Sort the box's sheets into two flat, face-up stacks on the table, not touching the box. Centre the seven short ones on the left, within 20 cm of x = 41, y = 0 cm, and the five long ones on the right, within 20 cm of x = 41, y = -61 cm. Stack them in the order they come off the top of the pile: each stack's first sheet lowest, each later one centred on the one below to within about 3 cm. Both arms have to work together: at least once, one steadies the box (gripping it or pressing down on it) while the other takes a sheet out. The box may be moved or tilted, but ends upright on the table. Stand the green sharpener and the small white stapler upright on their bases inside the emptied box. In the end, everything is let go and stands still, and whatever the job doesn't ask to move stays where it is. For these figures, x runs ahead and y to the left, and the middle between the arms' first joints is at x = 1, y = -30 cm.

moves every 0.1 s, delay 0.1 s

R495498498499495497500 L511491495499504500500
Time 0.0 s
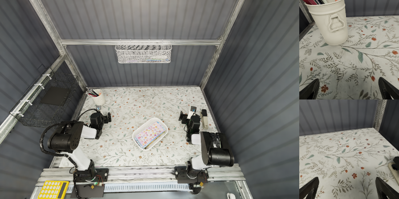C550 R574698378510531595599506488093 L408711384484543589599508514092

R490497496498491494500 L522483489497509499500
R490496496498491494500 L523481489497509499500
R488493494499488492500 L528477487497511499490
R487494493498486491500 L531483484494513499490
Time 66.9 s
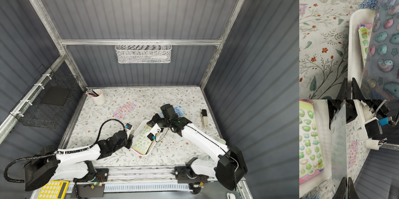C550 R498677343425560528448421531005 L473707335545565561585489449006

R514533476485498491495
R514533476485498491495
R514532477486499491495
R512525482489500492495
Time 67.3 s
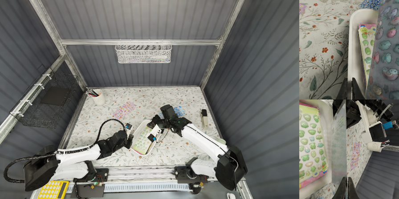C550 R499681340426564522445424535005 L473707335545565561585489449006

R509517488492500494495
R507509493495501496495
R505506495497501497495
R503504497
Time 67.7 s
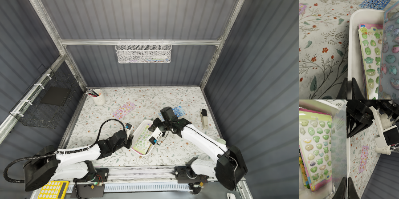C550 R501685337429568518441429539005 L473707335545565561585489449006

R502502499
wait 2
R498503503
R496507505
R494510506
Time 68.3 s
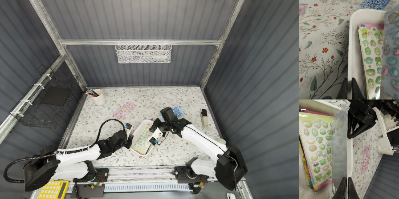C550 R502686336429569517441430540005 L473707335545565561585489449006

R492513507
R491514508
R492515507
R493515507500501496514
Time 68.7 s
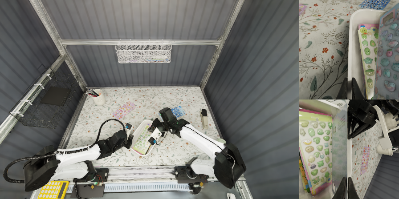C550 R499688338428567518442428539006 L473707335545565561585489449006

R495516506498502494513
R495516506497501492517
R494511506497501493507
R493505508498501494500
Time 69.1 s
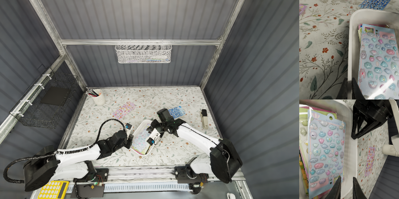C550 R499693338433573515438434542023 L473707335545565561585490449006

R492502508499501495500
R493502508498501495500
R493503507498501495500
R494502506498501496500
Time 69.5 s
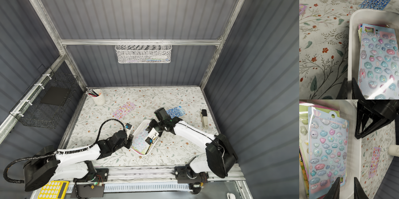C550 R498695339437577513434439544023 L473707335545565561585490449006

R495499504
R496497504
R495496504
R495496505
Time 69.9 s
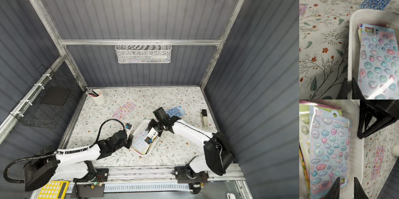C550 R498696339439578512433441545023 L473707335545565561585490449006

R495496505
R495497504
R497499502
hold
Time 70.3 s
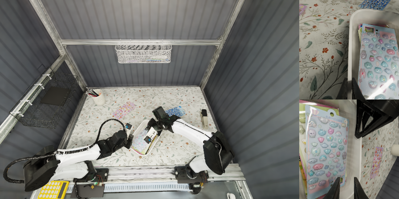C550 R497695340439578513433441545023 L473707335545565561585490449006

hold
hold
hold
R502501498499500495500
R504503495498501490500
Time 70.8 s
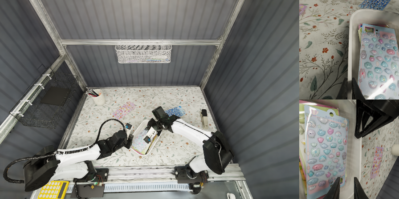C550 R497695340440579513433441545023 L473707335545565561585490449006

R508506490495502483510
R513510486493504478510
R518513483491505475511
R521515482490505473506
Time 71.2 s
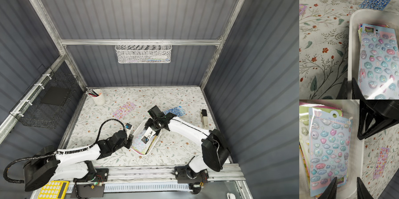C550 R496695338453587511425454547035 L473707335545565561585489449006

R523515481490506472508
R524514481490506472506
R524517482493506473507
R524520483495506475500
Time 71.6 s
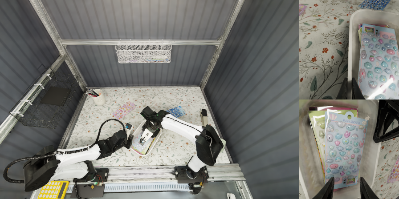C550 R498698334474596506419475553044 L473707335545565561585489449006

R522524487499505481500
R518523491502504487500
R515521495504503491500
R512521496504502493500
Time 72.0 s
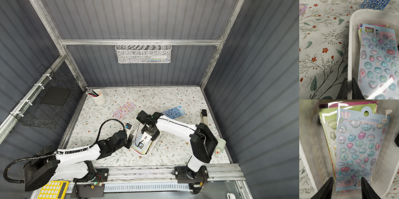C550 R501704332489599507418486556046 L473707335545565561585489449006

R509516498503502496500
R507513499502501497500
R507512499
R506513498
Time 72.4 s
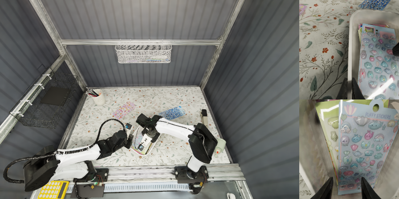C550 R502706332490599511419485556046 L473707335545565561585489449006

R506515497499500497500
R506515496498500497500
R506514495498500496500
R507512495498499497500
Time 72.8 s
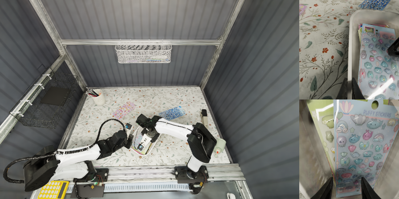C550 R501708333490599512419485557046 L473707335545565561585489449006

R508510494498499497500
R508509494498499497500
R509508494498499496500
R509508494498499496500
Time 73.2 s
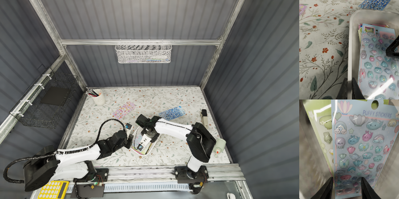C550 R501709333490599512419485557046 L473707335545565561585489449006

R508507495498499497500
R506505496
R504503498
R502501499
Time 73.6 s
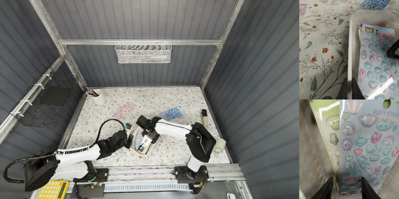C550 R502710332492599511419487557046 L473707335545565561585489449006

hold
hold
R500500501500501499500
R498500502500503500500
R496500504500506500500
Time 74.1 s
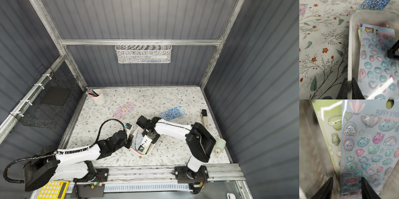C550 R503711331493599510419489557046 L473707335545565561585489449006

R494498506500509501500
R491496509500512502500
R489495511500513503500
R486495512501511503500
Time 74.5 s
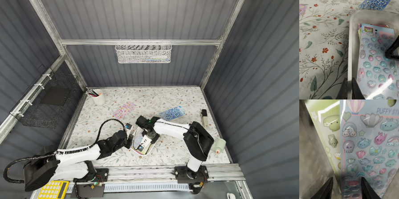C550 R502712332494599509422490562046 L473707335545565561585489449006

R486495512501508503500
R486495512501505503500
R485495512502504504500
R484494512503504505500
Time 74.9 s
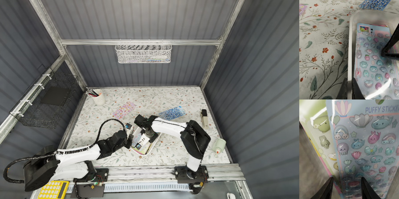C550 R500712333496600508425491565046 L473707335545565561585489449006

R483494512503504506500
R482494513504503506500
R483494512503503506500
R484494512504503506500
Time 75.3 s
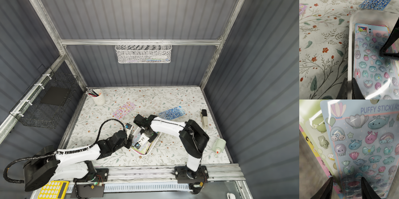C550 R500712334496600508425492566046 L473707335544565561586489449006

R484494511504503506500
R485494511504503506500
R485494511504503506500
R485494511504503506500
R486494510504502506500
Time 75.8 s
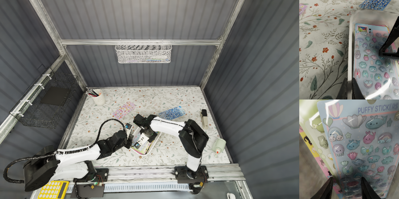C550 R499712335495599509426490567046 L473707336544565562586489450006

R488495508503501505500
R492496505502500504500
R492496505502500504500
R493496504502500504500
R493496504502500504500 L501501498
R493496504501500504500 L501501498
R493496504501500503500
R493496503501500503500
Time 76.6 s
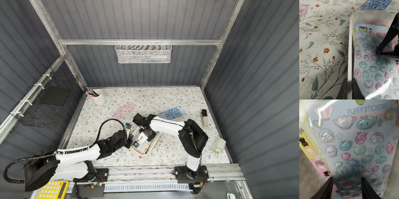C550 R498711336494599510427489567046 L472707336544565562586490450006

R494497503501500503500
R495498501 L501501498
R495498501 L501501498
R495498501 L501501499
R495498501
R495498501 L501501498
R496498501 L501501498
R496498501 L501501498
R496499501 L501501499
R496498501 L501501498
R496498500 L501501498
R496499500 L501501498
R496499500 L501501498
R496499500 L501501498
R496499500 L501501498
R496499500 L501501499
R496496500499500504500 L501501499
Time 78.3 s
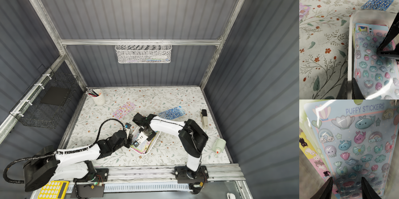C550 R498711337493599510427488568046 L472707336543565563587490451006

R496493500498499507500 L501501498
R496490500495498510495 L501501499
R496488499493497513495 L501501499
R495486499491495515493 L502500498
R495486498489493516500 L503500498
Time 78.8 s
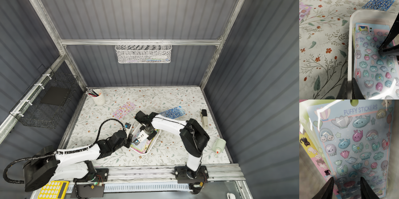C550 R497709337485599504429486570042 L471707337542565563587490452006

R495486497490491518494 L503500498
R494485497493489520500 L503501497
R494485496499488519495 L503500497
R494486495503488518500 L504501496500503500494
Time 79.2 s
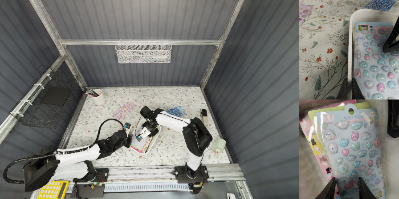C550 R497706337468595493429482568036 L471707337542565564588490453006

R494490496506488516500 L504501497500503500494
R495493496507488515500 L504501497500503500494
R496497497508489513500 L504501497500503500494
R498499497510490511500 L504500497500503500494
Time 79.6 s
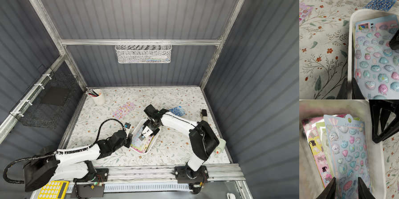C550 R491700340449586499430459558034 L472707336544565562586490449006

R512507489506492504495
R523516481503493498495 L493500506501495501495
R525519484505495499494 L491499508501494501494
R523518488508498501500 L492500507501494501494
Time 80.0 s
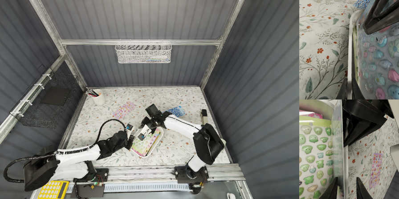C550 R487695342435576507434440546029 L474707334547565559583489445006

R521521492508501502495 L494500505500495501494
R518525495507503501500 L495500504500496501494
R518528495503503497500 L496500504500497501494
R518531494498503493500 L497500503
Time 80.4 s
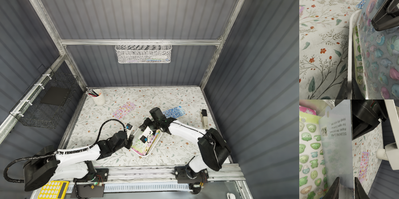C550 R486694343425564517443425535025 L473707335545565561585490448006

R519533493494503489500 L498500501
R519536492492503487500
R519540491491503486500
R521541490490503485492 L501500498
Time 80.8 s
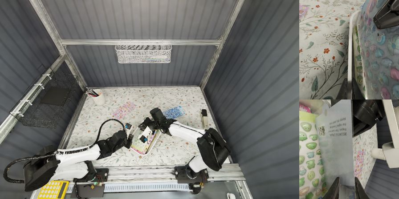C550 R485694344424562518445423533025 L472707336544565563586490450006

R523541489490504484492 L502500498
R523539490490504484494 L502500498
R523538489491504484500 L503499498501503501494
R524538490491504484500 L503499498501503501494
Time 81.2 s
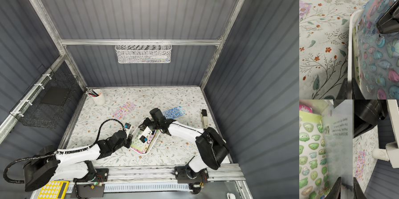C550 R485695344424562518445423533019 L471707336543565563587489452006

R524538490491504484500 L503499499501503501494
R524538490491504484500 L503499499
R524538490491504484500 L503499499
R523536490491504485500 L503499499
R522535489491504485500 L503499498
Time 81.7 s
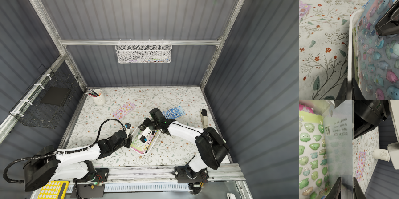C550 R485696344425564517444425534018 L472707336543565563587490451006

R521533489491503486500 L502499498
R520529490493503487500 L501501498
R515518490494502491500 L500502498
R509507491495500496500 L498503498498498499494
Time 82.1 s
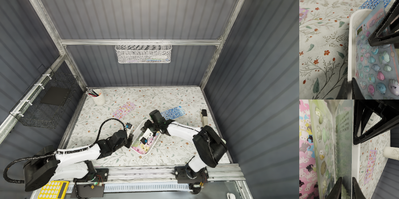C550 R490704344433572518437433539017 L473706336545564562584492447006

R503500492496499499500 L496503500498496499494
R500497493497498501500 L495503501498495499494
R498495495499498502500 L495503501498496499494
R497493497500498503500 L496503501498496499494
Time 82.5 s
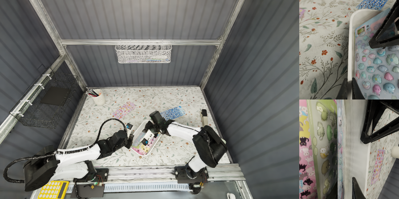C550 R492706342436575515435437541017 L473707335545565561584491447006

R496492498500498503500 L496502501499497499494
R496493499500499503500 L497501501
R497493500501499503500 L497501502
R497494501 L498500502
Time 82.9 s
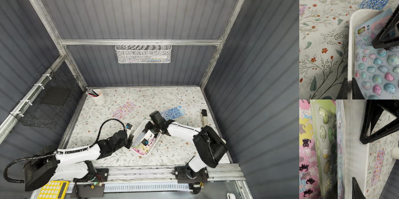C550 R491705341435575514435436541017 L473707335545566561585490448006

R498496501 L498500502
R498498502
R499499502 L499499502
R499499502
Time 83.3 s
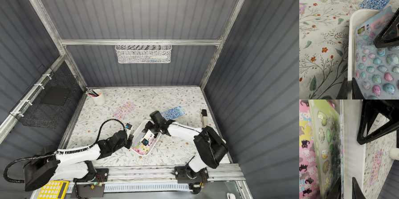C550 R491704341434574514436435540017 L473707335545565561585489449006

hold
hold
hold
hold
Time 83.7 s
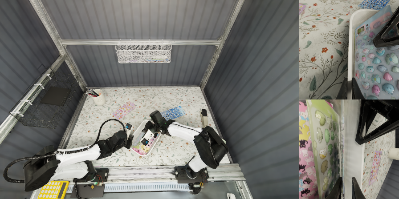C550 R490704341433573515436434540017 L473707335545565561585489449006

hold
R502503499499500500490
R504504497499500499490
R505504496499500499488
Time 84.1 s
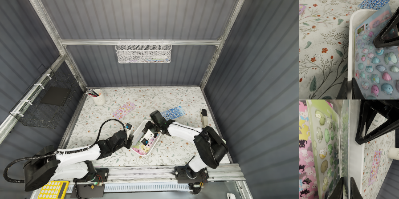C550 R492705341434574514436435541005 L473707336544565562586490449006

R504501497500500500493
R505486497 L501501498
R508474495 L501501498
R515463491 L501501498
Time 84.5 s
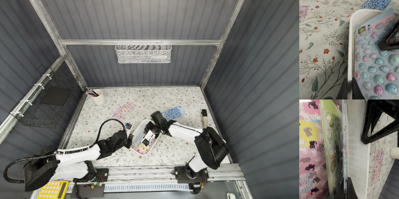C550 R494701340434573516437434541003 L473707336544565562586490449006

R519456489501499502498 L501501498
R521457488502499503498 L501501498
R522461486502498504498 L501501498
R515478488500498502498 L501501498
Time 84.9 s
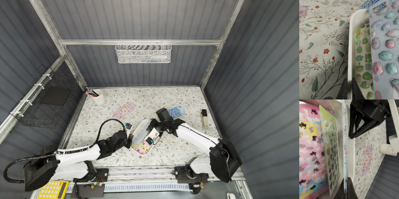C550 R499688339430569520441429538003 L473707336544565562586490449006

R507491491498498501498 L501501498
R501499494497498499498
R500500497498498499498
hold
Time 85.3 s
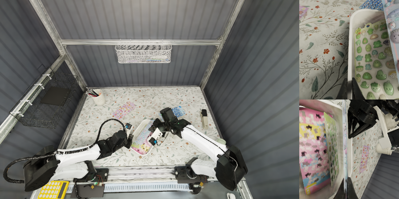C550 R501686337429568519441429538003 L473707336544565562586490449006

hold
hold
hold
hold
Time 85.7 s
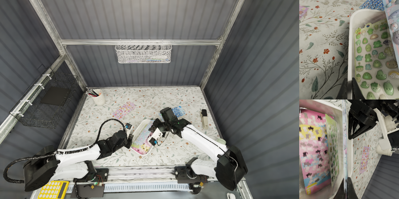C550 R501685337429568518440429537003 L473707336544565562586490449006

hold
hold
hold
hold
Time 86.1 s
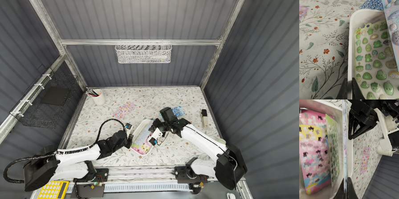C550 R501685336430569517440429538003 L473707336544565562586490449006

hold
R506500514501506501498
R513500528502511503498
R512500527502511503498
R512500531502512503498
R513500533502514504498
